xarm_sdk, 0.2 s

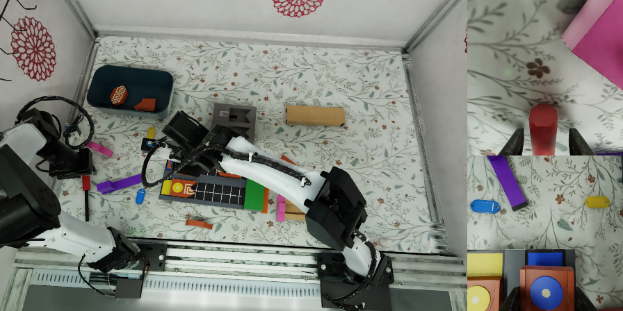R 253 186 99, 10 50 -86, 100 -6 8, 47. L 224 475 19, -8 -2 -100, 25 -97 0, 41. Camera 25 37 800, 34 0 -94, 5 -100 2
right.set_servo_cartesian([253.0, 186.1, 98.9, 175.0, -30.2, 88.9])
right.set_gripper_position(431)
left.set_servo_cartesian([223.6, 474.5, 18.7, -179.8, 4.6, 14.7])
left.set_gripper_position(381)

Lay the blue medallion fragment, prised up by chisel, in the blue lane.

right.set_servo_cartesian([254.7, 184.4, 80.4, 179.8, -28.1, 86.5])
right.set_gripper_position(276)
left.set_servo_cartesian([223.6, 474.6, 18.8, -179.8, 4.6, 14.7])
left.set_gripper_position(385)
